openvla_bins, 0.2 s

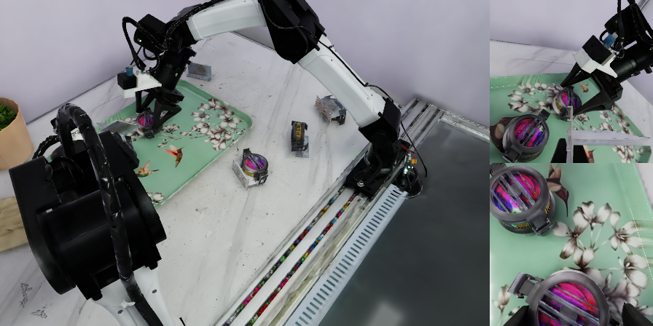R -236 -116 906, -49 82 31, -66 -58 48, 70. L -257 -47 727, -10 -61 79, 87 -44 -23, 2. Camera 648, 1 -66 -75

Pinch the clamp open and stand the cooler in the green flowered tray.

128 128 128 128 129 128 79 128 128 128 128 128 128 0
